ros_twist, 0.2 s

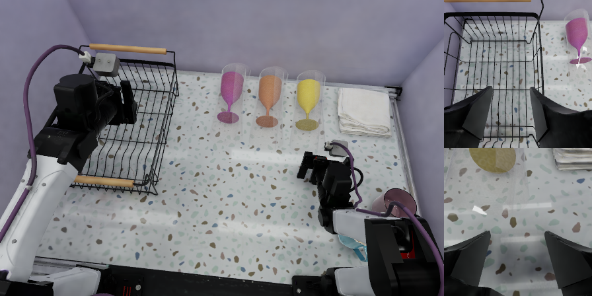R 364 -314 36, 90 -13 -42, -14 -99 1, 86. L 421 245 274, 87 -7 -49, -8 -100 -1, 57. Camera 5 -14 867, 44 1 -90, 1 -100 0

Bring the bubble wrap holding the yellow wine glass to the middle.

right_twist: {linear: {x: -0.002, y: 0.000, z: 0.000}, angular: {x: 0.00, y: 0.01, z: 0.00}}
right_gripper: {position: 0.086}
left_twist: {linear: {x: 0.000, y: 0.000, z: 0.000}, angular: {x: 0.00, y: 0.00, z: 0.00}}
left_gripper: {position: 0.056}
